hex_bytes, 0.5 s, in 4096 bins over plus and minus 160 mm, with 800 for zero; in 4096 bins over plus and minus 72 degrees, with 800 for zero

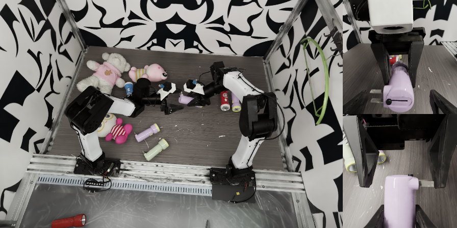R 100 785 491, -76 64 -9, -10 2 99, 36. L 55 768 489, 99 14 8, 8 3 -100, 81. Camera 918, 2 88 47, 100 -2 0

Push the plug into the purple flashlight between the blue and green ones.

7F58057F77FD7FE807CC58038257FE7FF7F3801CCC
